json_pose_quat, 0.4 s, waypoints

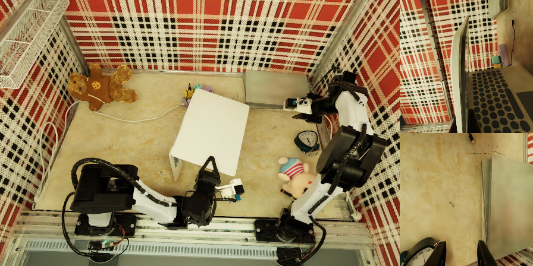R 401 -366 173, 41 39 -83, 91 -6 42, 34. L 170 -41 201, 99 -17 0, 3 15 -99, 5. Camera -161 3 892, 53 -1 -85, 3 -100 3
{"right": {"position": [0.401, -0.366, 0.173], "rotation": [0.012, 0.665, 0.687, 0.293], "gripper": 0.034}, "left": {"position": [0.170, -0.041, 0.201], "rotation": [0.497, -0.412, 0.573, -0.505], "gripper": 0.005}}

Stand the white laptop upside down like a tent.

{"right": {"position": [0.401, -0.366, 0.174]}, "left": {"position": [0.165, -0.058, 0.180], "rotation": [0.531, -0.369, 0.602, -0.468], "gripper": 0.000}}
